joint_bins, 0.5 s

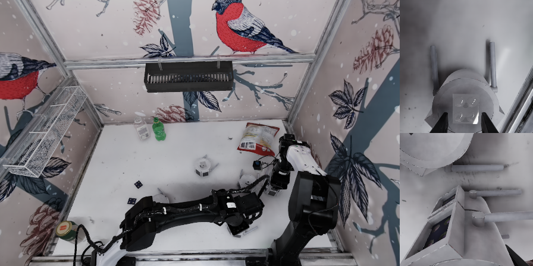R joints -11 102 74 -61 1 -82, 317 -376 81, 0 -1 -100, 94 -34 1, 78. L joints -73 131 112 -55 -1 -7, 145 -185 73, 11 -26 -96, -92 -39 0, 35. Camera -97 -62 895, 65 2 -76, 0 -100 -3

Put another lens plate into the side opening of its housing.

128 128 128 128 128 128 176 128 129 125 132 128 128 95
